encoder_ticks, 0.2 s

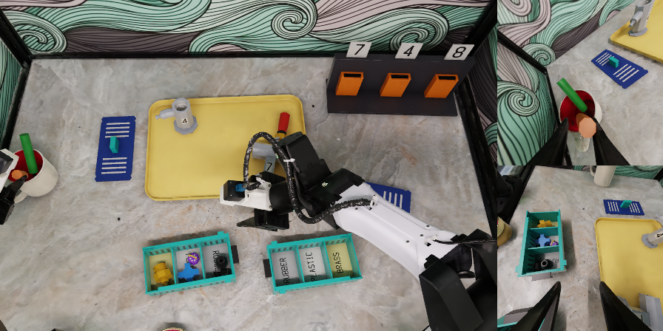R joints 34 101 63 -20 -36 -48, 283 10 110, 4 72 -69, 100 3 8, 56. L joints 44 91 48 -5 45 65, 353 469 120, 82 -21 -53, -44 -82 -37, 35. Camera 3 2 901, 43 -1 -90, 0 -100 0
2440,3193,2763,1818,1641,1497,56,2544,3089,2590,1986,2561,2788,35

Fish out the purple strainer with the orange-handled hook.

2473,3145,2709,1690,1667,1439,55,2566,3055,2611,1907,2571,2822,36
